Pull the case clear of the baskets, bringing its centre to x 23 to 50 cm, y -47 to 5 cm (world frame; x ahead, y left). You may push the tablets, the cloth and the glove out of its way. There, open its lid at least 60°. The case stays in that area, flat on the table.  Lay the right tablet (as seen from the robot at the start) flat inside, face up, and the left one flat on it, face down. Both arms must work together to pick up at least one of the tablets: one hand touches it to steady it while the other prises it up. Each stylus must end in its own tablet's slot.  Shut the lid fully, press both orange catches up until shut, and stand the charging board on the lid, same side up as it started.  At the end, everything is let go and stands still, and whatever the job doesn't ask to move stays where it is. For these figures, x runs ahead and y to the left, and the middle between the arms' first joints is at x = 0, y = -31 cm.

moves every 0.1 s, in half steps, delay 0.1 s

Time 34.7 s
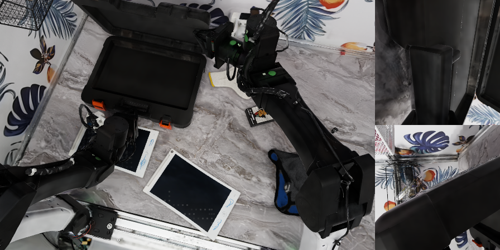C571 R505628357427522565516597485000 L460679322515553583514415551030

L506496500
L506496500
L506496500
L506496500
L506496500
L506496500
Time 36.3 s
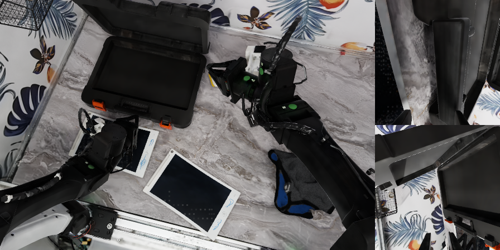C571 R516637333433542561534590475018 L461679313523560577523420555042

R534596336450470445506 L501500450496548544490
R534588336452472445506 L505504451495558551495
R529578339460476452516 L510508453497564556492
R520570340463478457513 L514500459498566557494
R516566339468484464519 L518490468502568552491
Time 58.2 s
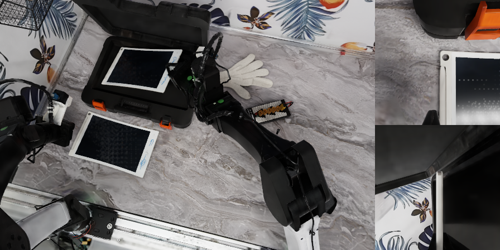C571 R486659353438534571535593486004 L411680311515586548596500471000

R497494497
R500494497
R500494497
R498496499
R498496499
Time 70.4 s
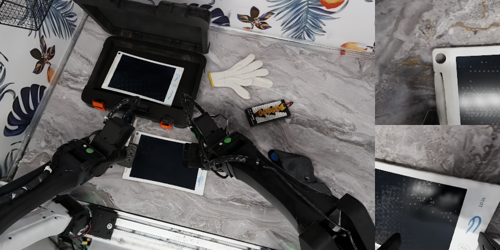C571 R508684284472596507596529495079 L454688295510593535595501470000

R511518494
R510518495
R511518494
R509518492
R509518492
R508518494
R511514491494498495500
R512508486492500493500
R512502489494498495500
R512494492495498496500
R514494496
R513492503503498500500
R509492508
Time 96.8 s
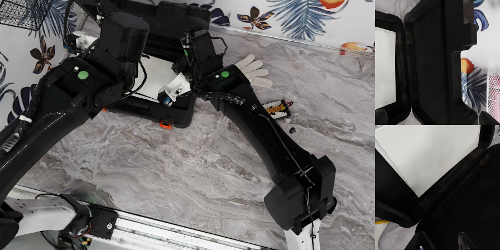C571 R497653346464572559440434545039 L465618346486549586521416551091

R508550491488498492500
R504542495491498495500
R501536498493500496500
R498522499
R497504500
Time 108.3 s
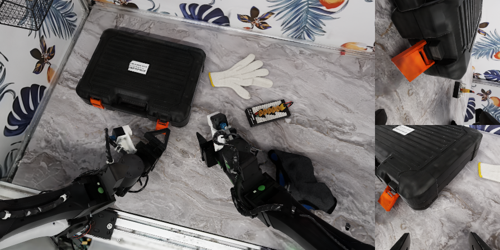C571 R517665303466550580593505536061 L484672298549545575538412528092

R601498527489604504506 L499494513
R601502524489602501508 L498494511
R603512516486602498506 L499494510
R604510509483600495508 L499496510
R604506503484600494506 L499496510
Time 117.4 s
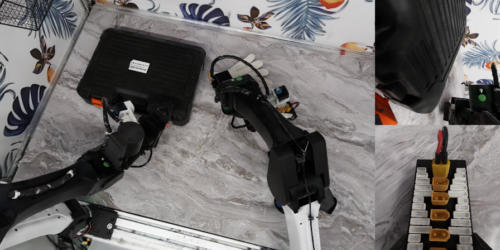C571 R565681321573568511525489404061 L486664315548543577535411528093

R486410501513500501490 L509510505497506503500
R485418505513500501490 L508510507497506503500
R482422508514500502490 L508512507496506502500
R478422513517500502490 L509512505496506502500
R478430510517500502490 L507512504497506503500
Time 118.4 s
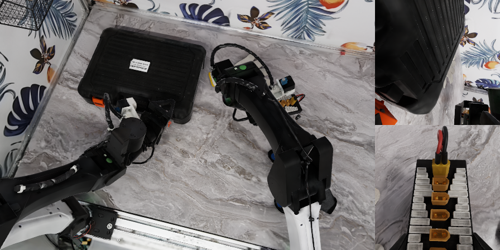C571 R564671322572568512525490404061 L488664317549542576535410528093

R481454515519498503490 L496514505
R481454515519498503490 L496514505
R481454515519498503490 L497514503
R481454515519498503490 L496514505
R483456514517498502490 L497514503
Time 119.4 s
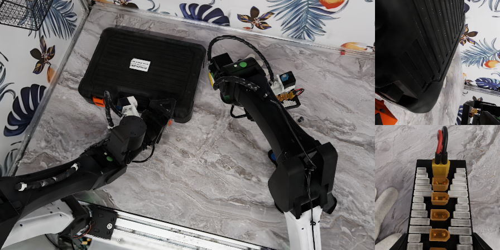C571 R561664324570569518526499403061 L488664317550543576535410528093

R504504501 L494514500
R504504501 L494514500
R504504501 L494514500
R503506500 L494514500
R503506500 L494514500
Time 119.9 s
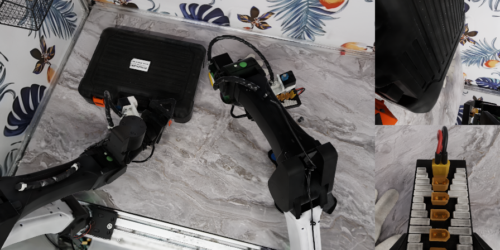C571 R561664325571568519526499403061 L488664317550543575535410527093

R503506500 L494514500
R501506498 L494514500
R500506500 L494514500
R500506500 L494514500
R500506500 L494514500
R500506500 L494514500
R500506500 L494514500
R500506500 L494514500
R500506500 L494514500
R500506500 L494514500
R501506498 L494514500
L494514500
L494514500
L494514500
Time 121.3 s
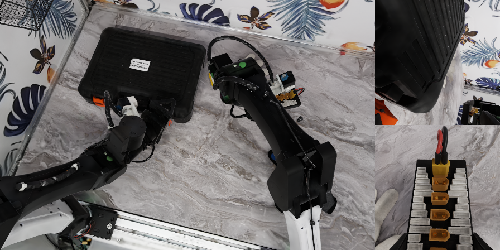C571 R561664325571568518526499403061 L488664317550543575535410527093

R484494512502484501490 L487518494495494506500
R469486523503468500490 L479522487493488508500
R444466525504446501490 L472526468492488509500
R418432524507430504490 L464528450491488511500
R392396523515412508490 L445536423487492515500
R380382525518404510490 L432558401479498521500
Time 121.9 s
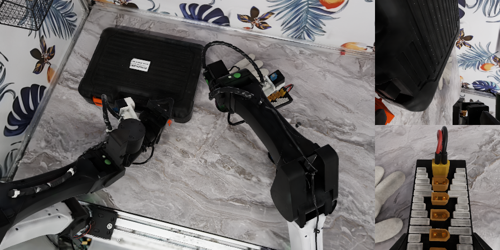C571 R555666325566568531548492413061 L486661315547540579533409526093

R375400524515398510490 L413572392476502524500
R370420530512396511490 L402576390475506526500
R366446534511394509490 L410570408479504521500
R359458536511392512490 L425562424480504517500
R358460535511394512490 L453564451481504515500
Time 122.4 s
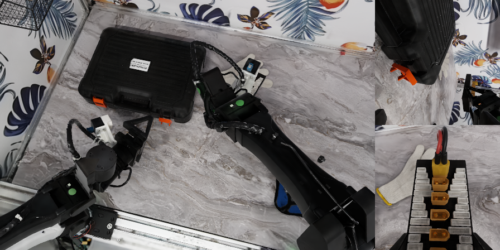C571 R538655325538569561588492454061 L474655301549535580530407523093

R355456532514394515490 L471566467483504517500
R353452534514398517490 L483572474481504518500
R351452534513402519490 L487564478484504515500
R345458540510410519490 L489560479485504514500
R339470545507414517490 L489560479484504512500
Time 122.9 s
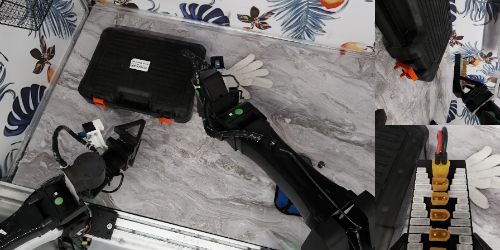C571 R520657329502574568599492507061 L471654298549534580529407522093

R332482555507420517490 L492562479483504514500
R332492552502424515490 L492562479484504515500
R347488550505436518490 L490560481484504515500
R367480546510448519490 L492562479483504514500
R397478535514464520490 L492556482484504512500
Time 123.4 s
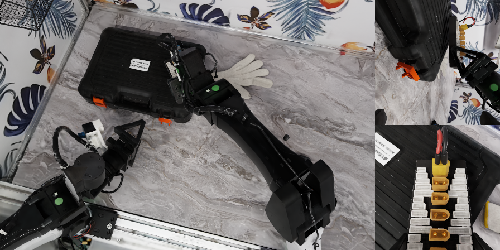C571 R496660341475575562590494543061 L470656298548536580530408523093

R417476534517474523490 L495540485489504509500
R436482524516482522490 L497522492493502505500
R444484525516486522490 L500508494
R449482522516488522490
R451488516514488520490 L500496500
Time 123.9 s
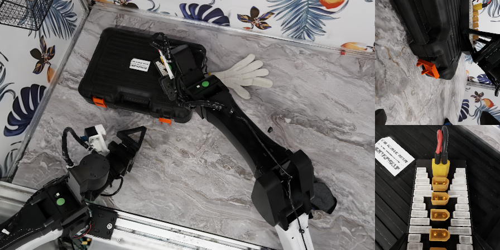C571 R490665345470573561587495549061 L469662296547544577536411528093

R455494511511488518490 L502494501
R458498506508488518490 L502494501
R460502503507488517490 L502494501
R462504501505488515490 L502496501
R466508497502488513490 L502496501
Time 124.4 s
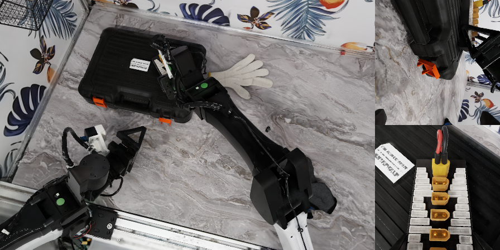C571 R489666347469571563587495549061 L469662296547544576535411529093

R467510492501488511490 L502496501
R467510492501488511490 L502496501
R467510492501488511490 L500496503
R468508491499488510490 L500496503
R468508491499488510490 L500496503
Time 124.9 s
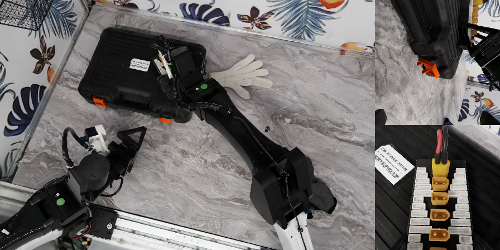C571 R489666348468570564587495549061 L469662296548544576535411529093

R468508491499488510490 L500496503
R468508491499488510490 L500496503
R471508491499488510490
R474506490498490509490
R480504493498492506490
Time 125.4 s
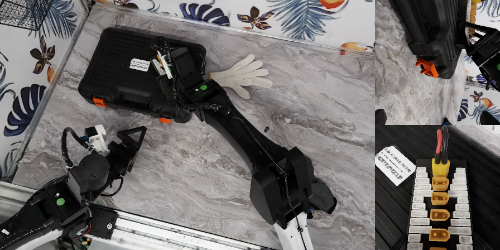C571 R487667348465569564586497550061 L469662296548543577535411528093

R487502494497494503490
R494500498
hold
hold
hold
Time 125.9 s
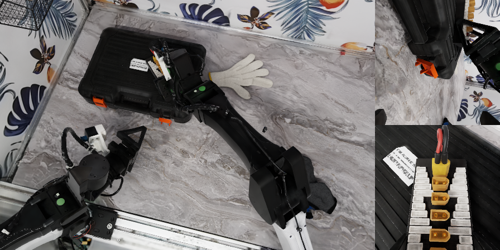C571 R485667347461568562585500553061 L469662296548543577535411528093

hold
R504498501
hold
R504500501
R504500501
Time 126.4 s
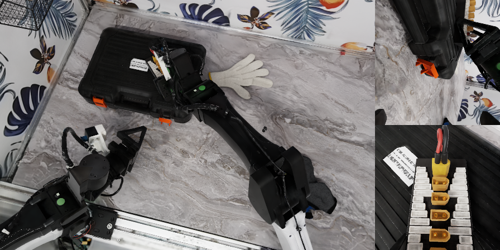C571 R485667347461569562584500554061 L469662296548543577535411528093

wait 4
R503500500501502498514
R503500500501502498508
R503500497500502500524
R503496500500502500516
R505488494500502500511
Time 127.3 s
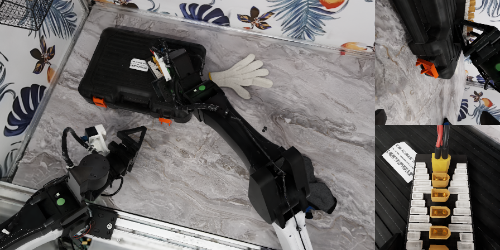C571 R485668346462570560584500554081 L469662296548543577535411528093

R508480491498502499500
R513458482
R521436473
R526412464
R527386463
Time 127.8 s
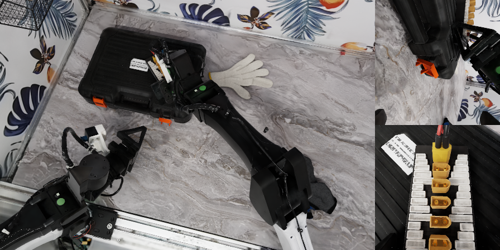C571 R487668343463573558584499554087 L469662296548543577535411528093

R531364455509502505500
R537358445510502506500
R548362427509502505500
R553366419510502506500
R544384432512502508500
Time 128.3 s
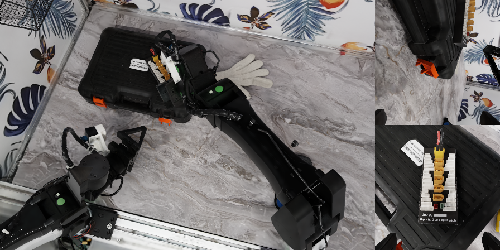C571 R494651333464574557584499554087 L469662296548543577535411528093

R532398451513502509500
R515426476512502508500
R508456488509502505500
R504472493507502504500
R504472495507502504500
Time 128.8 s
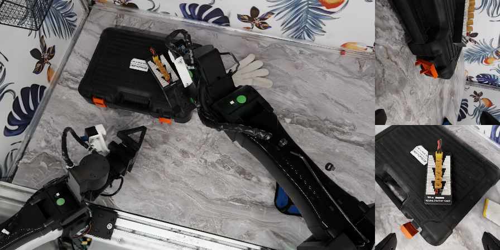C571 R498639326462571559584499554087 L469662296548543577535411528093

R504468495509502505500
R503464497509502505500
R501464498509502505500
R500464503509502505500
R499474504506502505500
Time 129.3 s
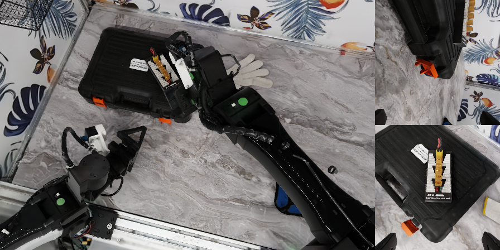C571 R499638324462571560584499554087 L469662296548543577535411528093

R499488504
R499496504
hold
hold
hold
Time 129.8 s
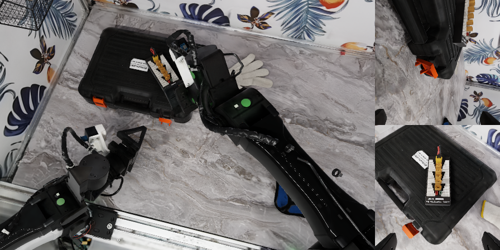C571 R498636325462569562584499554087 L469662296548543577535411528093

hold
hold
hold
hold
hold
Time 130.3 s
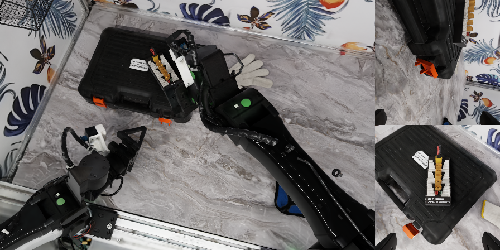C571 R498636325462569562585499553087 L469662296548543577535411528093

hold
hold
hold
hold
hold
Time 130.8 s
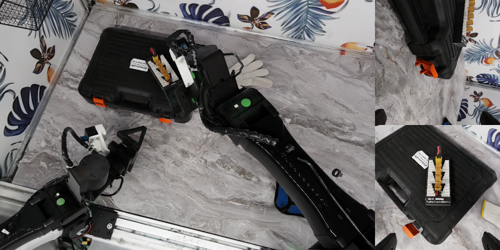C571 R498636325462569562585499553087 L469662296548543577535411528093

done
